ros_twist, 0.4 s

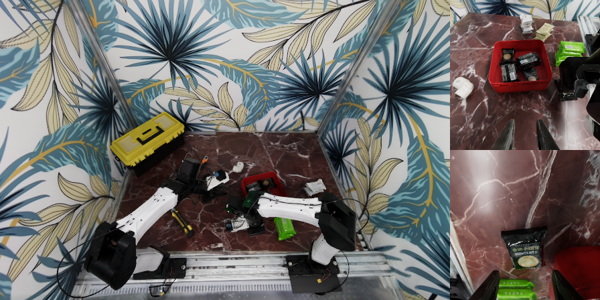R 145 -80 54, 5 -18 -98, 98 18 1, 55. L 251 53 174, 13 -83 -54, -99 -16 1, 22. Camera -109 70 895, 62 -3 -78, -2 -100 2

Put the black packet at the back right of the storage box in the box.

right_twist: {linear: {x: 0.001, y: 0.003, z: -0.019}, angular: {x: -0.03, y: 0.02, z: 0.09}}
right_gripper: {position: 0.056}
left_twist: {linear: {x: 0.000, y: 0.000, z: 0.000}, angular: {x: 0.00, y: 0.00, z: 0.00}}
left_gripper: {position: 0.022}
